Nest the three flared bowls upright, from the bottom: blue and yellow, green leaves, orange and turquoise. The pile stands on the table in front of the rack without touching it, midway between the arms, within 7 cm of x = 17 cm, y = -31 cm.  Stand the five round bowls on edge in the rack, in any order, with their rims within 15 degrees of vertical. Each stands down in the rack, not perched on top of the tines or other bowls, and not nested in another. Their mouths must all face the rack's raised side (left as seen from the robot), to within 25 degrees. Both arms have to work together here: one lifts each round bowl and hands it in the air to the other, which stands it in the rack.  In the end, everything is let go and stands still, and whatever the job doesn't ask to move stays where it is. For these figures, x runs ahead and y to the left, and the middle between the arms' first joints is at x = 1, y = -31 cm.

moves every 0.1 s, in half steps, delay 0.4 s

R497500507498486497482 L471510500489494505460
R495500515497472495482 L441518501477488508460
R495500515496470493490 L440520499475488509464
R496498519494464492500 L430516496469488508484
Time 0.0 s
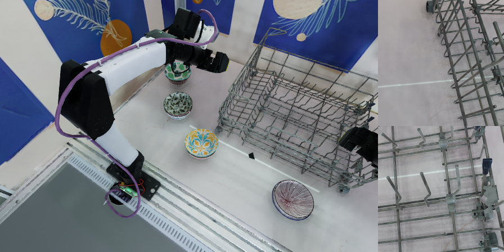C555 R622630317534577555578510438093 L525619397565561546571472436093

R497490524496458491500 L431510490467490508492
R498486523499464491500 L445504489470494505500
R498480526500460488500 L439514487465492509500
R493478526500456488500 L435522481461492509500
R495478522501462490500 L443520482467494508500
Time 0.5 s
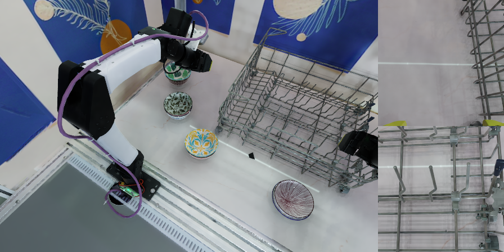C555 R620632318527578556586507449076 L514623398557570543578470446039

R495480522499460491500 L436520482465494509500
R492484520496456491500 L434520479463496510500
R493484519497462492500 L445514481467498508500
R490486518496458491500 L438518479465496509500
R490486518496456491500 L435520474461494509500
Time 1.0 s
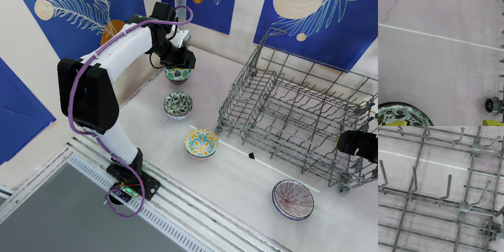C555 R620632322517579559595502470076 L500626399548581535586466462039

R492486517497462492500 L444516477466496506500
R492488517497460492500 L437518477464494507500
R488488515496456493500 L432520473459494508500
R492488513496460493500 L443514475466496506500
R490488514496460493500 L440516475464494507500
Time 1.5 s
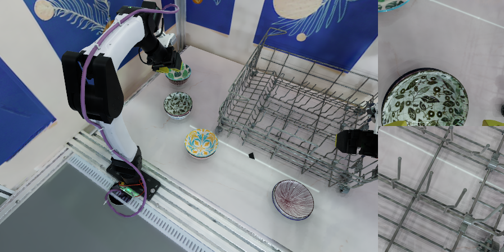C555 R619631325507580560600497492076 L487630400539589523591466476039

R488492510497460495500 L442516471462496508500
R489492509497462495500 L442514474465496509500
R492492506498472497500 L455512472471498507500
R490492507495466496500 L476506468477502505500
R487490513494458494500 L493496471484504501500
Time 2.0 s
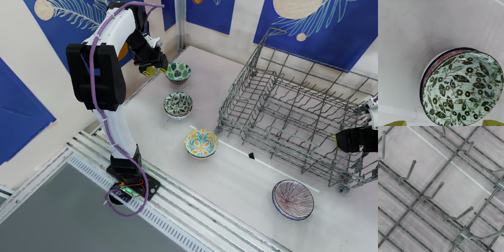C555 R618631329497582558599492515076 L474634401534593510594467490039

R486492519494448494500 L499494477488504500500
R482498517491444494500 L498496479488504500500
R478500510489444495500 L498498479488504500500
R477498505491446497500 L500498481490504499500
R476498499492454498500 L499500484493502500500
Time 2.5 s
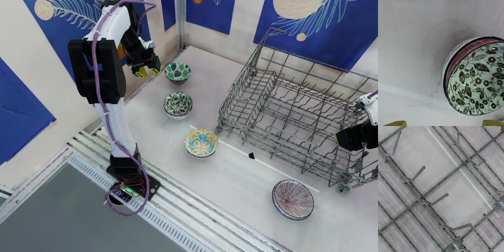C555 R618630332490583555593488535076 L468636400531595502595469496039

R474500498492456498500 L500500488
R473500499490456499500 L499500496
R475500502490458499500
R474502498491468504500
R469504489492478506500
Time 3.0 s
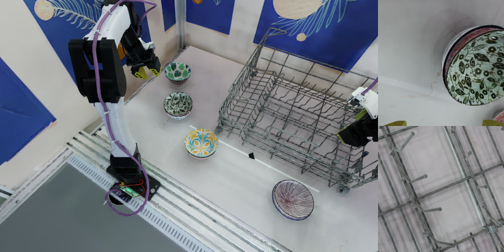C555 R618630336481586547579485560076 L468636398531595498595469496039

R468504485493486507500
R472500490496490508500
R475500490496492508500
R476500492496492508500
R480498494496494508500
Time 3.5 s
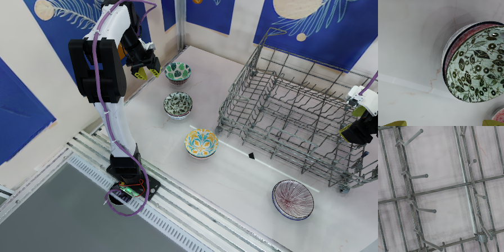C555 R619630338477588542567483572076 L467636397531595497595469496039

R486498497499496506500
R494498499
hold
hold
hold
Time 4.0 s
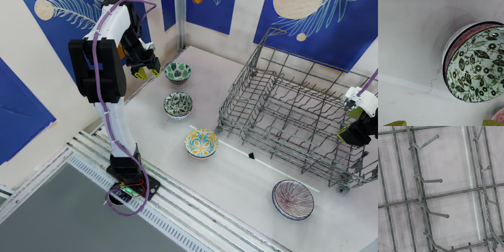C555 R616630337473588540565486575076 L467636397531595497595469496039

R503504501
R503504501
R503504501
R503504501
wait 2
L509518499503514501500
L519536500507530500500
L527554497510542501500
L532560498513550498500
L537558502518554498500
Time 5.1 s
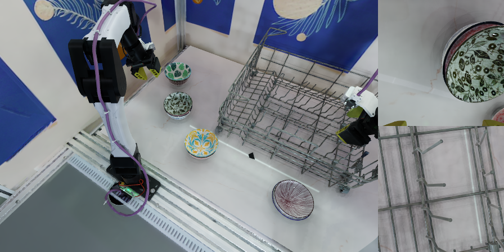C555 R615629337472587540565487575076 L467636397531595497595469496039

L535556506521556498500
L535554506521554498500
L533554507521552498500
L530552506518542498500
L526548507515534497500
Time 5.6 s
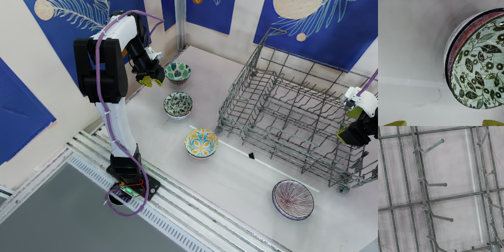C555 R615630337472588539565487575076 L471646396530595492591469474039

L519536507512524500500
L518532505509518499500
L516532502504514499500
L516532499503510501500
L513528498502508499500
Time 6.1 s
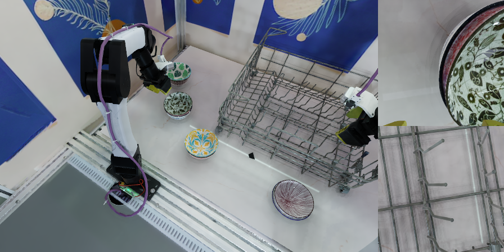C555 R615630337472588539565487575076 L476655395529595493582471450039

L514528496500508500500
L514528496500506500500
L516530495500506500500
L514532496
L512526497
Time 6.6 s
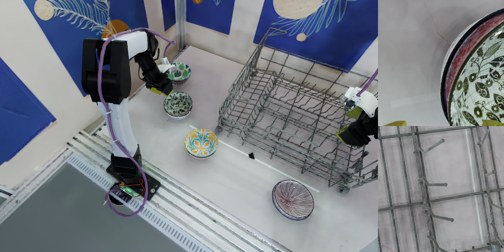C555 R615630337472588539565487575076 L477658396529595495579473446039

L509520496
L509516496
L508516494
L509516492
L509516492
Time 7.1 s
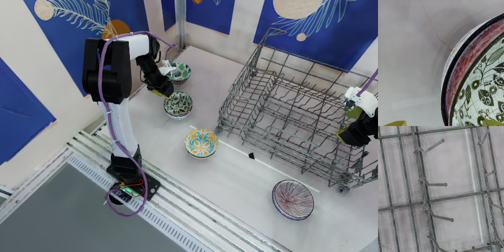C555 R615630337472588539565487575076 L478661396529596495579473444039

L507512493
L503506498
hold
hold
hold
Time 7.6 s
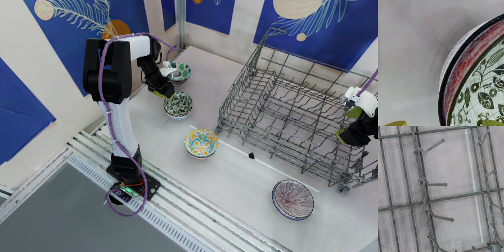C555 R615630337472588539565487575076 L479662395529596494578473444039

L500500500498500501462
L500500500498500501462
L500500500500500500484
hold
hold
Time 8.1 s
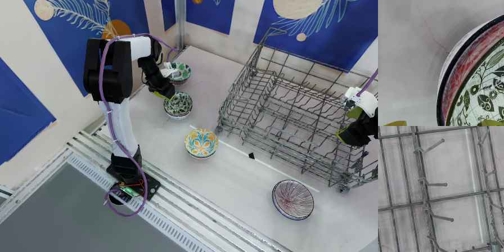C555 R615630337472588539565487575076 L479663395529596494578473443028

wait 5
R481484482507496507500 L498480501
R461468466516492513500 L498460501
R448452458522490515500 L500448500
R441416455536490515500 L501422497
R441396458545490514500 L503402493
R440404456543490515500 L505390489
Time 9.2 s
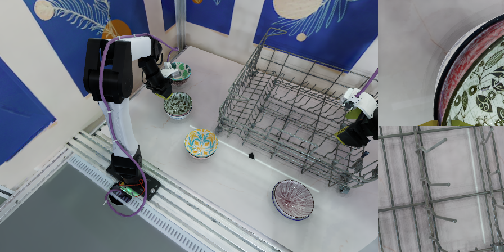C555 R614633336469588537565491576076 L479663395529595494578473443004

R434418457543488517500 L519404456490498488497
R428428456541486519500 L533422423481496479498
R429434458541486519500 L539436403476494475498
R432430459543488517500 L554432393476492468498
R432430459543488517500 L561434386477492465498
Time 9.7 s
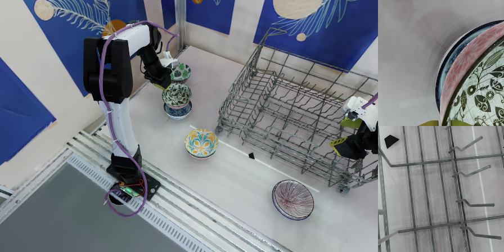C555 R603626326459579545563489577076 L479652399527596497578476443004

R431430457543488517500 L564438383475490462498
R450438471535490513500 L552446408481490467498
R450440471533490514500 L553446413480490465498
R443442468534490516500 L556446410479488464498
R431444454534488518500 L563444396475488462498
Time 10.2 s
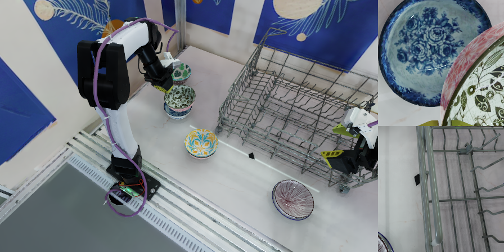C555 R590621317447566554560484579076 L483646386535593488577464447004

R445442464530492513500 L554446414480490465498
R444438465532492515500 L554442414479490464498
R437442462532490520500 L556442410477488462498
R426446453533486521500 L563442396474488460498
R440446463528488517500 L554444419480490465498
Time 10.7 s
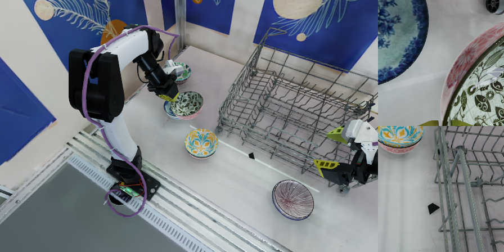C555 R582616310440553560558478578076 L490643373546586481574450454004

R441442465530488516500 L561442429480490463498
R439444461531488518500 L566442430478488459498
R429446451532486520500 L576442419476488456498
R443444461529488515500 L563442439482488462498
R466448477522492512500 L566438444482488459498
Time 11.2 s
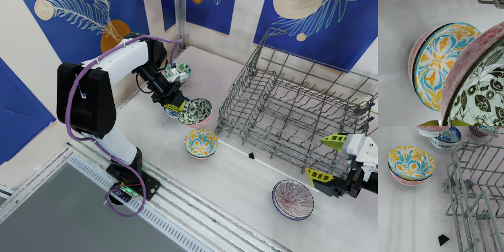C555 R572612304434539564558473577076 L497639359557578474569438462004

R483460492514494507500 L571438444480488458498
R488472493511496505500 L578438429478488455498
R487478492509494503500 L563436447482490459498
R489480491508494502500 L565430453483490456498
R489482491507496500500 L571428451481490453498
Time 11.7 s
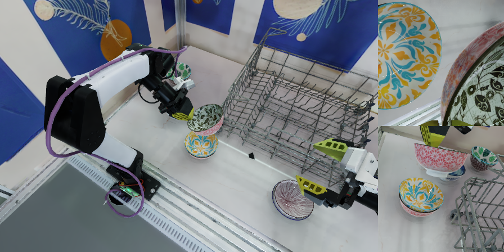C555 R564607298429526565557469576076 L505636347566568470563427474004

R492486491507496500500 L575432439479492454498
R494488494506498498500 L561426450483496456498
R498494497 L558420464487496456498
L553422472490496459498
L547428466492500459498
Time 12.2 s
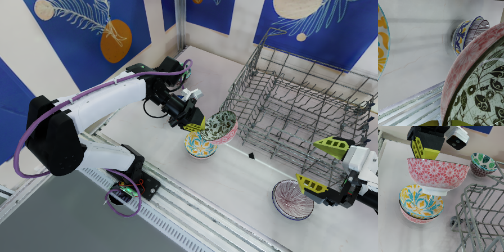C555 R563605298427523564557469576076 L515635335576557468556418486004

L541428471496500462498
L536428481500498464498
L532430486504498466498
L527432487505500468498
L526434488507500467498
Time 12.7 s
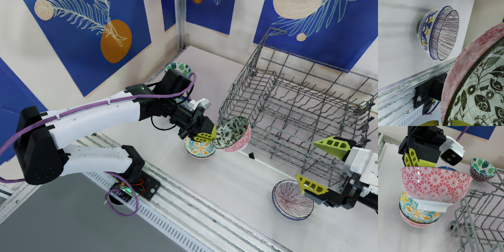C555 R562604297426522564556467576076 L522632327582545466547412499004

L524436486507500467498
L523434485507502467498
L519432490508502468498
L516432495511502469498
L509434496512502471498
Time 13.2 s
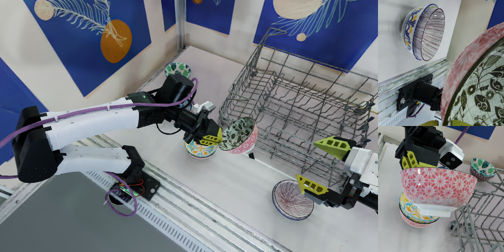C555 R562604297426522564556467576076 L526631324585540466544410504004

L508438494512504471498
L507438493513504472498
L507440493513506472498
L508444494511506473498
L509456499508504480498
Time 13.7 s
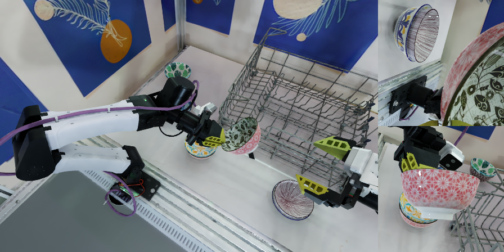C555 R562604297426522564556467576076 L528630323586538467542410506004

L506468498505504485498
L505478497503504491498
L503484498503504493498
L502490499
L500494500
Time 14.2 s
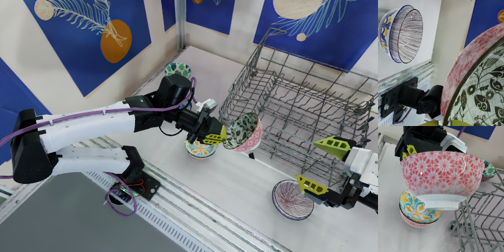C555 R562604297426522564556467576076 L528625323589532468534406502004

L501496502
L501496502
L501496502
L501496502
L502496503
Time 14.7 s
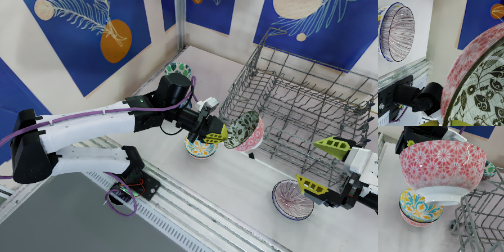C555 R562604297427522564556467576076 L529623322590529466531405501004

L501496502
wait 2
L499504503
L499504503
R484514520
R466530539
R464538548
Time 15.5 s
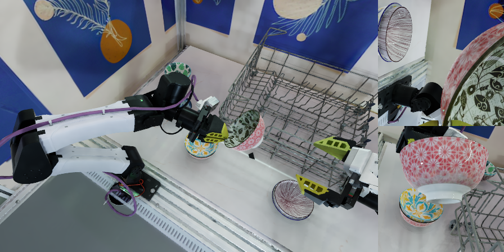C555 R562604297427522564556467576076 L529622322590529466530405501004

R471546562499506503500
R477544575502512503500
R477538570503510505500
R479540569502512503500
R484532566502512503500
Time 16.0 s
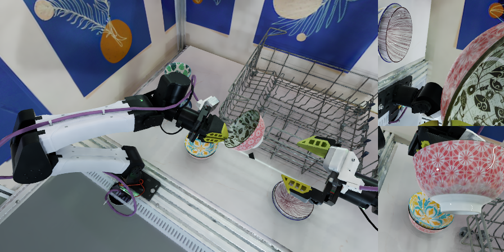C555 R555608300423523560552467579076 L529622322590528466530405500004

R484530559504510502500
R493518543505510504500
R494520538505510504500
R493518533504508502500
R490522533502506503500
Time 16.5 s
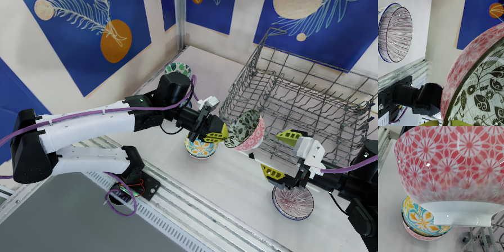C555 R548615309424524560552468579076 L529623322590529466530405500004

R493524529499506503500
R493522526499506503500
R492520524
R492520524
R495520525
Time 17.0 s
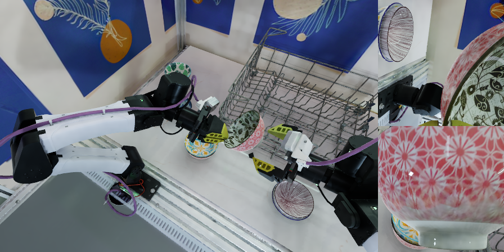C555 R545617314424523561553466578076 L529623322589529466531405500004

R499518520501506502500
R503514515501506502500
R503512512
R502514511
R502514511
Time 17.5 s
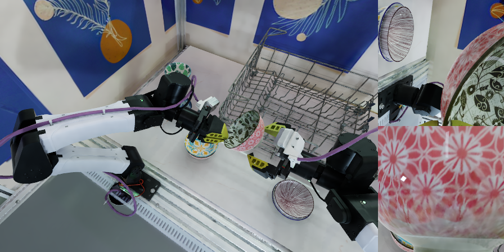C555 R543618316425523562553467578076 L529623322589529466531405500004

R503514508
R502510506
R502502503
hold
hold
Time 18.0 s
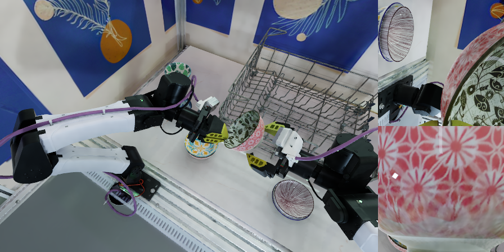C555 R543619318426522563555466577076 L529623322589529466531405500004

hold
hold
hold
R501508502
R502514503
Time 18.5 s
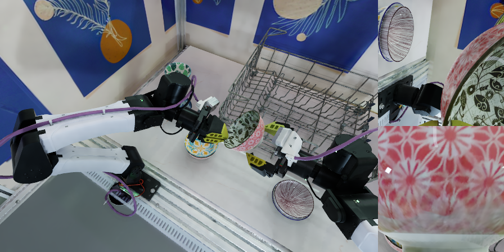C555 R543620318426522564556466576076 L529623322589529466531405500004

R502512503
R502506503
hold
R501496502
hold
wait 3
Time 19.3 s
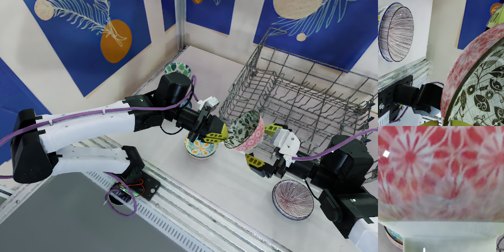C555 R543622319426523563556467576076 L529623322589529466531405500004

hold
R499500498500498500460
R499500498500498500460
R499500498500498500460
R498500497500498500460
R498500497500498500460
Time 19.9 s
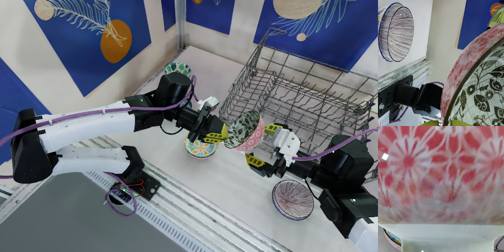C555 R543622319426522564556467576066 L529623322589529466531405500004

R498500497500498500460
L500498500500498500522
L500498500500498500522
L501500502500498500515
R500490500 L499506503
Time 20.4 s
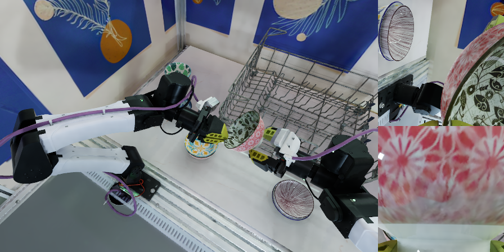C555 R543622319426522564556467576045 L529623322589529466531405500004

R500490500 L499508503
R500490500 L498508501
R500490500 L472498511
R500490500 L445490522
R500490500 L421484526
R501492502 L460498490502504518514
R501490502 L504522452500508536514
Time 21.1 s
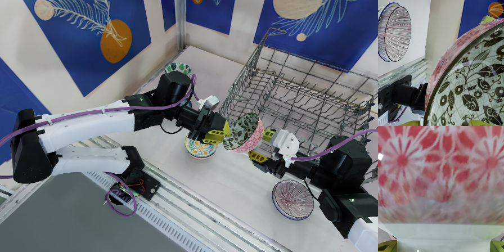C555 R543623319426523563555468577045 L529622322590528466530405500024

R529482507499502491490 L530540437499508546508
R557474513495504484490 L532552462501494549500
R581464518493504478490 L533560488501482552500
R558476512493502483490 L518552502501480542500
R553496504485498481490 L518546498502482539500
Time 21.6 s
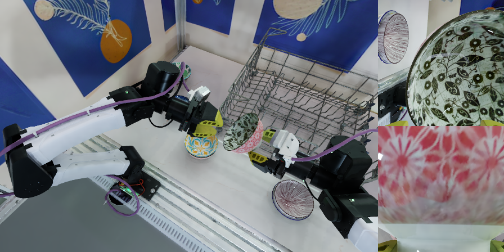C555 R543623318425523562555468577045 L524615323590531468531405494038

R555510500478496478490 L518544495503482541500
R570498504477496477490 L527540482504486543500
R555498500483498482490 L516538492503486537500
R551502493482496483490 L513544494505484537500
R551506490479494483490 L512544492506484542500
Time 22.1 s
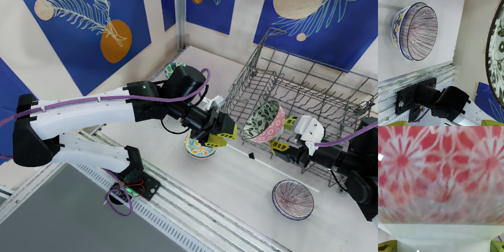C555 R557615323432532566555462575045 L531621318582550472550414493038

R568498498477496479490 L522544483508486545500
R554500495481498486490 L512542492505488537500
R551508490480498484490 L506546494506486539500
R556516490476498482490 L504548492507486543500
R575510498474500479490 L517544482509488547500
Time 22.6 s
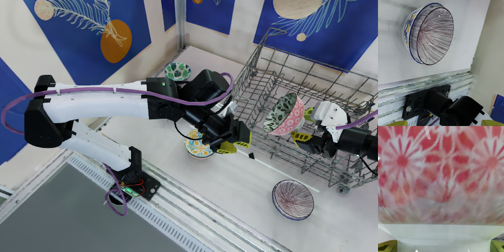C555 R571611326439546565551460576045 L539623313574563476563423492038

R560514494477502484490 L505546489508488541500
R556526487476500485490 L497550492509488542500
R558534483473500484490 L497550492511486546500
R577532493472502480490 L509546485510488548500
R559532492476502485490 L496548491509490542500
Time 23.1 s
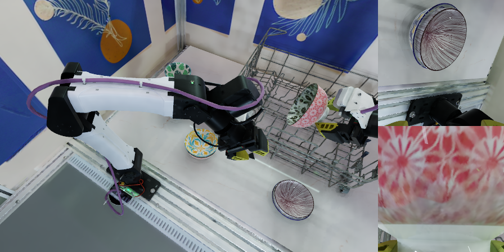C555 R586607330447556563546457577045 L547624309565574481574433492038

R557538484476502485490 L488552493511490546500
R557542481473500484490 L487552492512488547500
R577542485472502480490 L502548484514490551500
R561540486476504485490 L489552491513490544500
R558546483474504486490 L481556493513490549500
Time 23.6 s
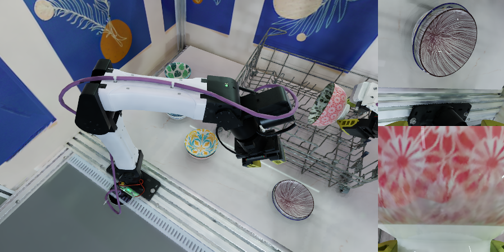C555 R600609332457567560542456579045 L554627305554583486583445493038

R560544482473502484490 L480554494515488552500
R576542488472504480490 L492550488515490555500
R559540485477504487490 L478554493513492549500
R559546480472504487490 L453554505513494544500
R563544480471504485490 L439546514513494537500
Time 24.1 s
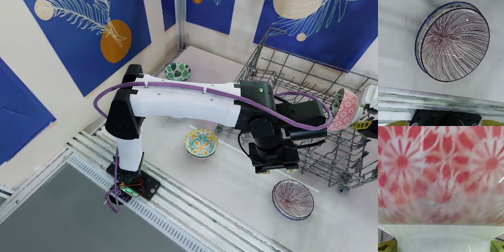C555 R613613332469577556538456582045 L561629301542590491590458494038

R578544487472504480490 L448534512510496529500
R559544480474504486490 L457530511509496525500
R548554483467506483490 L459530510509498525500
R539554486465506480490 L462528508508498523500
R529546490469506482490 L470524505506498520500
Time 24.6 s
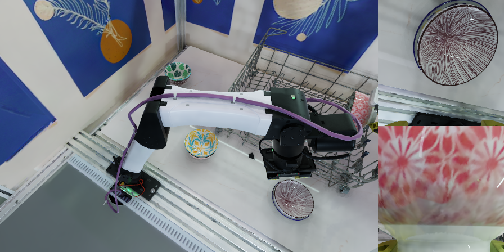C555 R627616334482584551533456583045 L565632298531595494595468496038

R513552494465506480490 L476518504504498514500
R493552500463504481490 L485510503503500508500
R486550504465504480490 L492502503
R488542496470506487490 L496502501
R498540489471510488490
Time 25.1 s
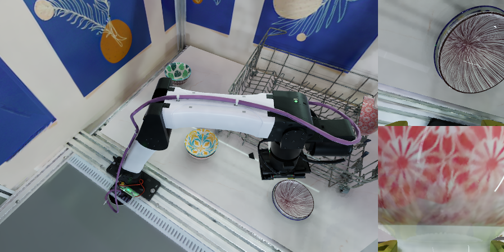C555 R639620335497590543531459586045 L561635299524597497597476496038

R504538488473510489490
R501540490473510489490
R494542492472510487490
R494540494472510487490
R496538493473508489490
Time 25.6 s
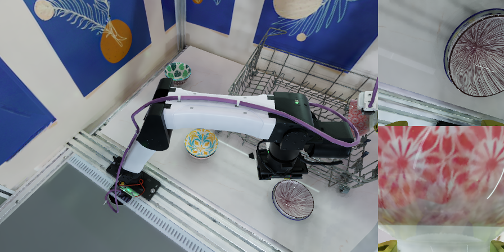C555 R638624338508594534525465590045 L560635299521598498598479496038

R500532488478508493490
R500528478479508497490
R501524476482508498490
R497524478483508499490
R497526478483506499490
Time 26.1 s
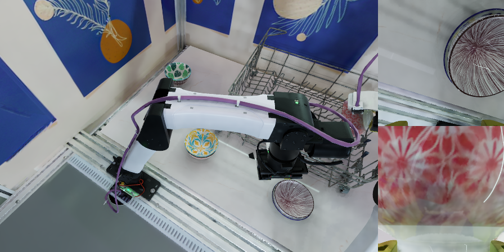C555 R637627341516595528523469592045 L560635299521598498598479496038

R495524482484504501490
R494522487487502502490
R494518492489502502490
R498506497
R499496498
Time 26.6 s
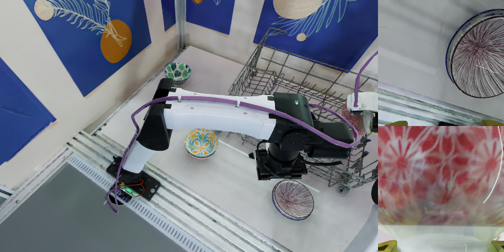C555 R638628339519595524525472592045 L560636299521598499598479496038

R501490502
R501490502
R501490502
R501492502
R500496500
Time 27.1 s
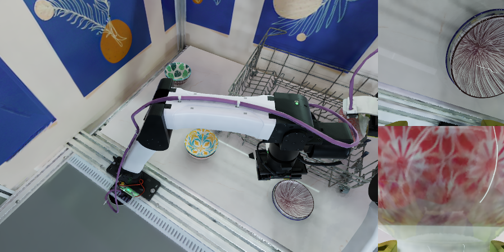C555 R637631338518597518527478594045 L560636299520598499598479496038

hold
hold
R500508500 L507526493
R500518500498502504490 L517552486
R499522498496502505490 L524560482502500499500
